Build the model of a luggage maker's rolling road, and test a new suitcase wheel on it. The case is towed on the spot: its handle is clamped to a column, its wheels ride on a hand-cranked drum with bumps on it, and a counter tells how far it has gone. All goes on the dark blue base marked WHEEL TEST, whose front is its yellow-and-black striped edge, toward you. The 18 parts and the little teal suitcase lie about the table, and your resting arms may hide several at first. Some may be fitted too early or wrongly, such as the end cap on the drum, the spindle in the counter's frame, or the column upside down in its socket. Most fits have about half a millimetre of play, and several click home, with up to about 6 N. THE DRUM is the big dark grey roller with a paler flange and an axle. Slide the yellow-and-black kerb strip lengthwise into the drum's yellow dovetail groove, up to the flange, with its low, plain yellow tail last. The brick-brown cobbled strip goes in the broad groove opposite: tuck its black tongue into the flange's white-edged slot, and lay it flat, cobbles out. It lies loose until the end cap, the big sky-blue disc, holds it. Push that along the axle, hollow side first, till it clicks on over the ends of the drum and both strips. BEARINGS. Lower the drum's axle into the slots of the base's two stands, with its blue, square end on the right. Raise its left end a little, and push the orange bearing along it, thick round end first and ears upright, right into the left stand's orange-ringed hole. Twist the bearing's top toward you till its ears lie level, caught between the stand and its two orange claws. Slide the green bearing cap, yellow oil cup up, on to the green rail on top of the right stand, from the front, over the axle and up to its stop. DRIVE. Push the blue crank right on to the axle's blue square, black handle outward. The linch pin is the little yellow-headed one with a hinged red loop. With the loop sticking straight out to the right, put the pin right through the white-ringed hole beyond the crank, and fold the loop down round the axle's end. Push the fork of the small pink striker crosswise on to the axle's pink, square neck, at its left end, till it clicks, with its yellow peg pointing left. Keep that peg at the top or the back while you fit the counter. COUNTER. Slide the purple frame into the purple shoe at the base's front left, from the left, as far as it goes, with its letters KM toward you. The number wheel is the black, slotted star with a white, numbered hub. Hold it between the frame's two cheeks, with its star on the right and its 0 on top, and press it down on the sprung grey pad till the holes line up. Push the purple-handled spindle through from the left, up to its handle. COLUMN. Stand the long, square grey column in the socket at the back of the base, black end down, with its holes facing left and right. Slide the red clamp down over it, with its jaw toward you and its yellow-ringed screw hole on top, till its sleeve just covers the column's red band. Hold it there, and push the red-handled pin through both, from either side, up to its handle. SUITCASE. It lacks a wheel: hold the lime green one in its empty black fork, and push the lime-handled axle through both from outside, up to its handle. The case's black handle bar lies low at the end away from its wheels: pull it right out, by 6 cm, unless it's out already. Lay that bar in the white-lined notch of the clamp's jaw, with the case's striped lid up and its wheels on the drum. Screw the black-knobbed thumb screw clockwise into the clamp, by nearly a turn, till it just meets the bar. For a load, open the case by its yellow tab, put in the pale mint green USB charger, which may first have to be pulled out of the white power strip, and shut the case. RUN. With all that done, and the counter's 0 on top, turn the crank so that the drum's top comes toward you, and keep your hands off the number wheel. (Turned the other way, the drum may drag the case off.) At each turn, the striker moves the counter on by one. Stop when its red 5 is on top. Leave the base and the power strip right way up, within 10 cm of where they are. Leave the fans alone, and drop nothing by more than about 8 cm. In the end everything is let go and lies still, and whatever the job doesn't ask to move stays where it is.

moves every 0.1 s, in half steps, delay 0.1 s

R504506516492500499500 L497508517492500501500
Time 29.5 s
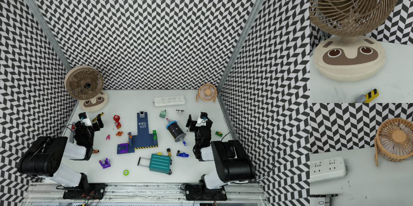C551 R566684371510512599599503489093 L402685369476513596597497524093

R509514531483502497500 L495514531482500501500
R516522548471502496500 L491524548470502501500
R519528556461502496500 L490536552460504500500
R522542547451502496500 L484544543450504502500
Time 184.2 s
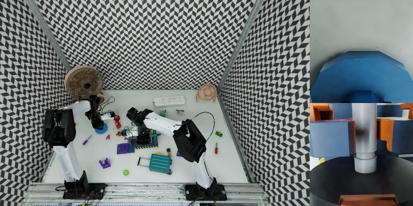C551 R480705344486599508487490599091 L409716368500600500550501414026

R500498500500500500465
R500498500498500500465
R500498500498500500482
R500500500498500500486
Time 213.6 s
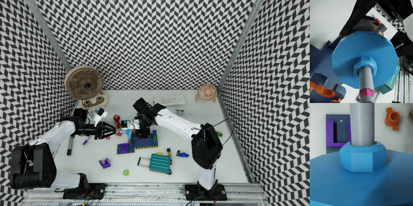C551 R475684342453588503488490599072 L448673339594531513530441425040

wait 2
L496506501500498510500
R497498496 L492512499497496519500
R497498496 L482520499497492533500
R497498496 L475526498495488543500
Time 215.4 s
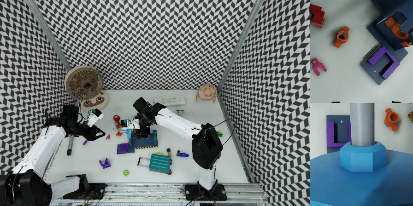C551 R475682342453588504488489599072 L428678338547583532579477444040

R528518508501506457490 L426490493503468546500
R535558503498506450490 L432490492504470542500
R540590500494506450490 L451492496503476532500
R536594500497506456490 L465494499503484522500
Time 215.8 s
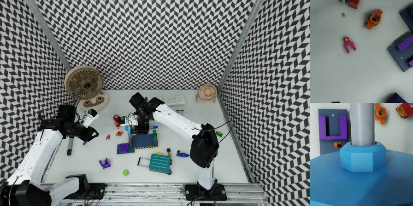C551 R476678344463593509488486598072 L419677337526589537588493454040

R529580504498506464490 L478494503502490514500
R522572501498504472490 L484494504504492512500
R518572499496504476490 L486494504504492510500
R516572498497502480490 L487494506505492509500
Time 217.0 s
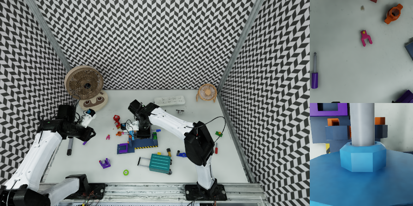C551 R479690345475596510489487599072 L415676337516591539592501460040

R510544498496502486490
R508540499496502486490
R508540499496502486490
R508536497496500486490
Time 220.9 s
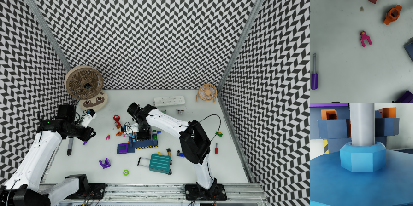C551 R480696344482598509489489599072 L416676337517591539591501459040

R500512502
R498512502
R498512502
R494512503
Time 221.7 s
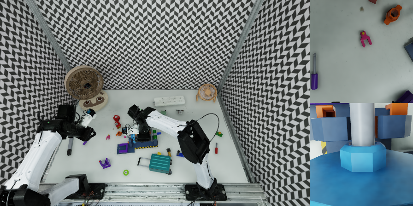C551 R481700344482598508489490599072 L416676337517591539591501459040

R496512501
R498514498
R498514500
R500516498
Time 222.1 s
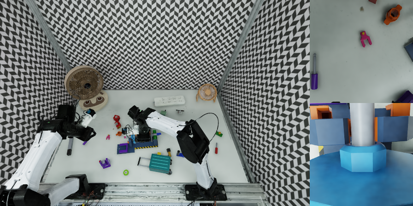C551 R480702345482598509490489599072 L416676337517591539591501459040

R502520498
R502516498
R501516496499500494490
R501516496499500492490
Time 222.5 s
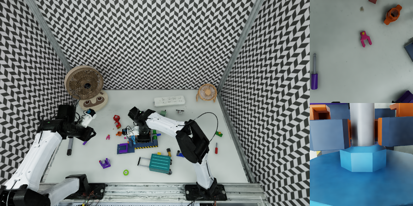C551 R480704345482598509490489599072 L416676337517591539591501459040

R501512496499500492490
R501512496499500492490
R501510496497498494490
R501510496497498494490
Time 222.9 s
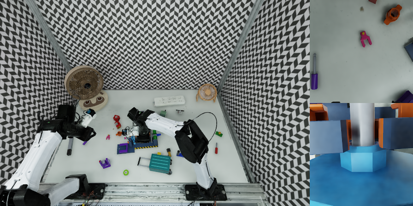C551 R480705345483598510490488599072 L416676337517591539591501459040

R501510496497498494490
R501510496497498494490
R501508496
R500500500500500500490
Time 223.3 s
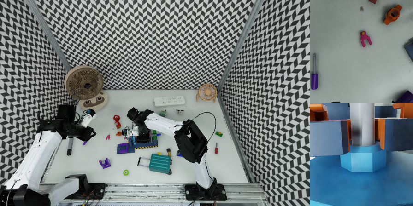C551 R480705345485598510489488599072 L416676337517591539591501459040

hold
hold
hold
R500500500500500500521 L508500513490500500495
R500500500500500500521 L514500524482498499495
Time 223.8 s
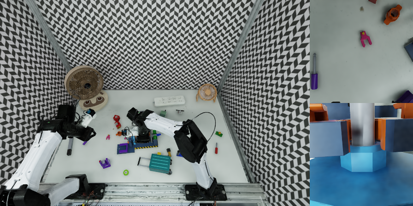C551 R480705345485598510489488599074 L416676337517591539591501459039

R502478498500500500515 L525506541468498501500
R506454497 L531514544460494504500
R516426498502502502500 L533522541457492507500
R525402502503506504500 L531530532457490511500
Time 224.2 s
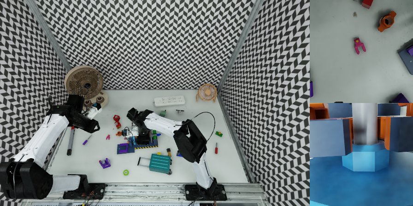C551 R481705344486599509489489599092 L421676346518595525590494458035

R529394504503506506500 L523528519463490510500
R548394511504516510500 L522530513465490511500
R568402520504524512500 L522532511466490513500
R583414524502530512500 L526536514466492515500
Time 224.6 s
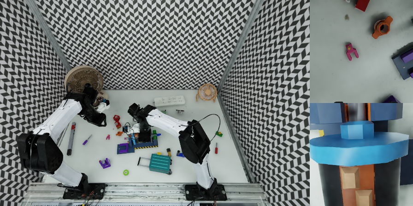C551 R484695346486599510493489599092 L426680353514599508591490461035

R560438511500522510500 L517530503474492514500
R561454503497522509500 L518534499472492516500
R567460502498526510500 L520538499471494519500
R580456504498530512500 L530546510469494521500
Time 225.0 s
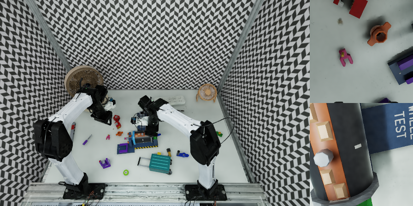C551 R495689350485598512507489599092 L431685357509600497592490463035

R591446510502536516500 L533560503465496524500
R588444508504536516500 L532562495464494526500
R579450502502534516500 L527556492466494526500
R576456496502534516500 L522552488469496525500
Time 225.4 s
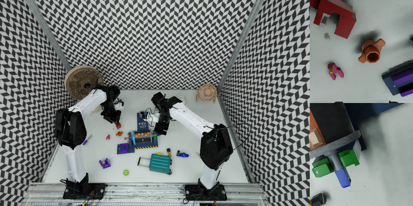C551 R510685352484598514525490596092 L439694362502599484593493464035

R580460494502536516500 L518550483472496527500
R573462489504532516500 L511542478473496524500
R573460489507534517500 L502528475479496521500
R573462485507536517500 L492514475484498517500
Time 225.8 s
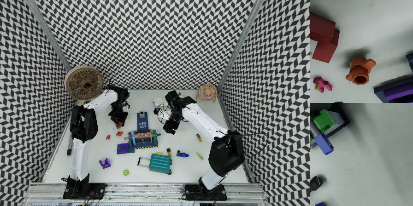C551 R523682352483597517543492590092 L445702363495596474594496465035

R565466486507532517500 L484502476488498514500
R566466484509534517500 L484500478490498512500
R568468479509536517500 L487502480489498510500
R557472479508532515500 L487502480489498510500
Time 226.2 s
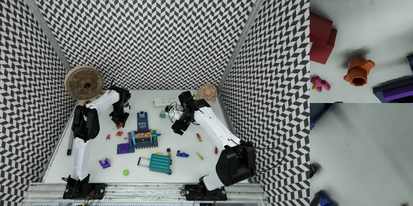C551 R536680350481596521559494580092 L445702363492596472594497466035

R557474475510534515500 L489504483491500507500
R558478471511536517500 L492504487493500505500
R551480474508532515500 L497504492
R545478477510530515500 L499502496
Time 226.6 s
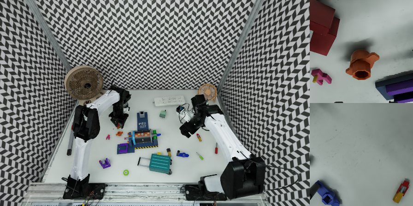C551 R547679346482595526574496567092 L443702361490594469594499466035

R533480479510526513500
R532488475510524513500
R527484480510522511500
R516484487509514509500
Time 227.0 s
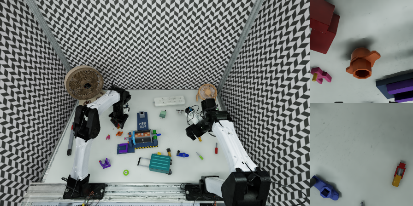C551 R554679342482594530583498556092 L443703360489594468594500466035

R511484490509512509500
R508488489509510507500
R510486488509512507500
R511484490511512506500
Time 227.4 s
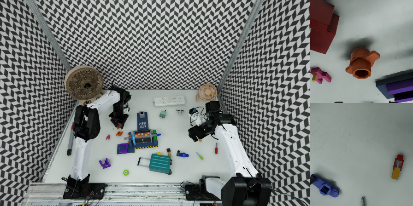C551 R557679340482593532587500550092 L443703360489594468594500466035

R513484490511512506500
R513488490511512506500
R507486493511508506500
R502486498509506505500
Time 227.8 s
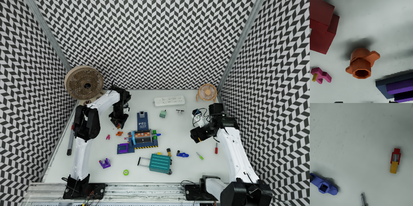C551 R560679338483593534589500545092 L443703360489594468594500466035

R498484500509502505500
R496484503509502505500
R496484503509502505500
R496484503509502503500
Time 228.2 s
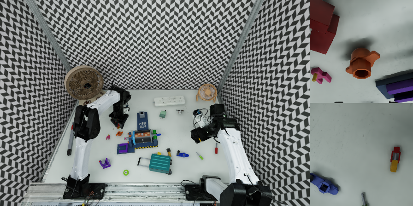C551 R560679338483592534590501544092 L443703360489594468594500466035

R498486502509500503500
R498490502506500501500
R500496502
hold
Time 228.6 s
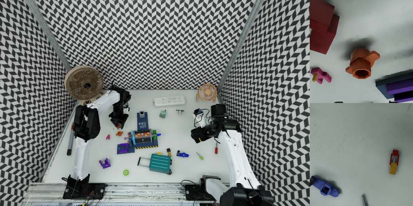C551 R560677338482591537590500543092 L443703360489594468594500466035

hold
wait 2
L497520494
L493534491502498502500
L492540489
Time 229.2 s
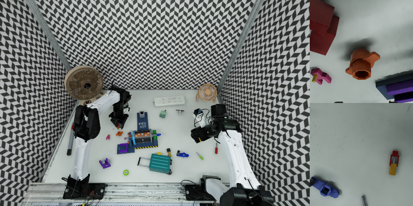C551 R560677338482591538590500543092 L443704360489594467594500466035

L495532493
L496522503508498499500
L496518503508498499500
L496514503508498499500
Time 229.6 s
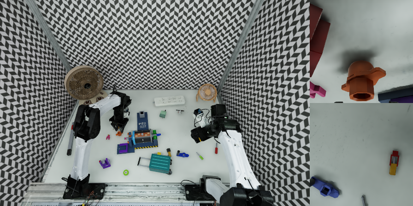C551 R560677338482591538590500543092 L442711357488593465594500466035

L496508503508498499500
L496506501506498499500
L496506501506498499500
L494506499506498499500
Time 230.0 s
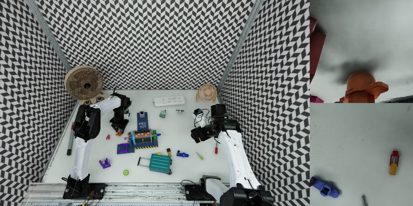C551 R560677338482591538590500543092 L442714357488593466594500466035

L494504499506498499500
L496498501506498499500
L497492505506498499500
L496490503506498499500
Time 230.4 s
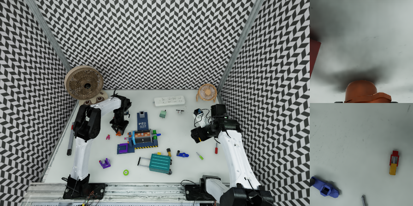C551 R560677338482591538590500543092 L442716356488593466594500466035

L496488503
L496488503
L496488503
L496488503
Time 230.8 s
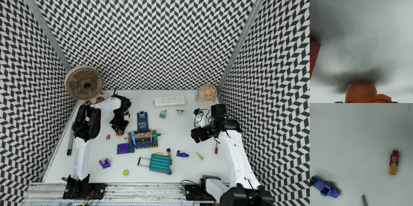C551 R560677338482591538590500543092 L442716356488593466594500466035

L496490503
L498496502
hold
hold
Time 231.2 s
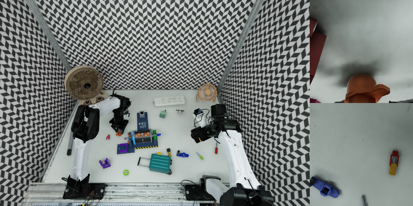C551 R560677338482591538590500543092 L442714357489594468594500467035

hold
L500502498500500500473
L500502498500500500473
L500500500500500500487
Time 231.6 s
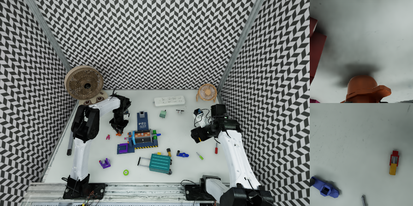C551 R560677338482591538590500543092 L442714357489594468594500467020

L500500500500500500490
L500500500500500500490
L500500500500500500490
L500476498498502498490
L499452496497504496490
L498444484493510483490
L498440474489514471490
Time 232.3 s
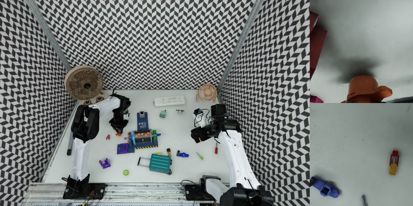C551 R560677338482591538590500543092 L442713356489594468594500466019

L496446464484518460490
L495458454479522455490
L500466449480524448490
L506464448481526446490
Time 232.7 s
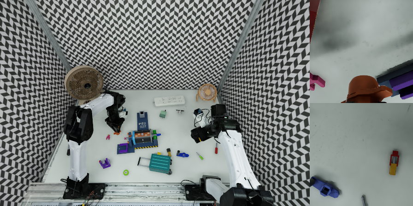C551 R560677338482591538590500543092 L440705353502594465590483460019

L513458453489526441490
L516454459493524440490
L518456461494522438490
L518458463496522438490
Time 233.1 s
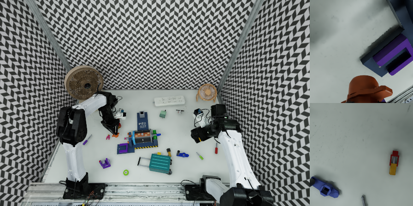C551 R560677338482591538590500543092 L439701348520589459579461453019

L519464465498520438490
L521466466500518437490
L522468472504514435490
L523470476506512434490
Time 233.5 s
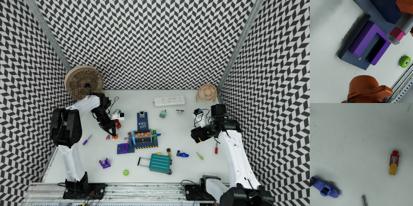C551 R560677338482591538590500543092 L440697343538581456562442447019

L524474482508510434490
L524478486510508434490
L523484490512504433490
L521490493514500433490
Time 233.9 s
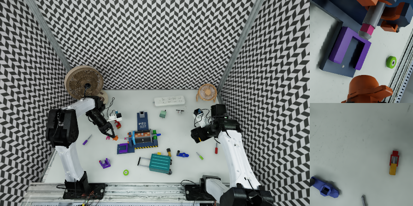C551 R560677338482591538590500543092 L440696340557570457543430443019

L520500499514494433490
L519510505514492433490
L518520511516486435490
L514528514516482437490
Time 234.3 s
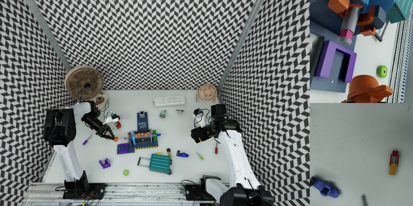C551 R560677338482591538590500543092 L441697338575554461523424440019

L511526517519478442490
L509522521522476446490
L507518521523474454490
L505516521522474458490
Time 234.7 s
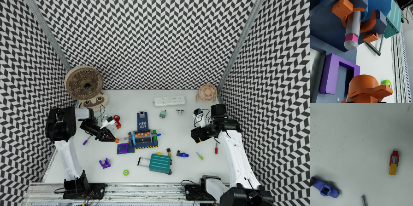C551 R560677338482591538590500543092 L441702338589536471510423436019

L513510520519476467490
L519508519514480472490
L525504516511484478490
L525504516507488483490
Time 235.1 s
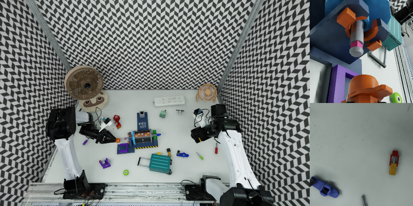C551 R560677338482591538590500543092 L442704339595526481506428431019

L525502514502490488490
L526502512500492490490
L526500510496492490490
L520498509496492490490
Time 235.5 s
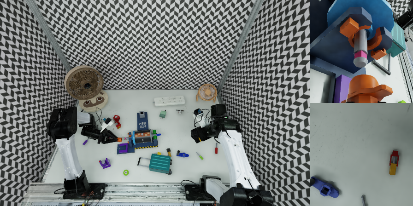C551 R560677338482591538590500543092 L445705340596524484505430428019

L514496510497494492490
L510494511497494492490
L509494509497494492490
L509494509497494492490
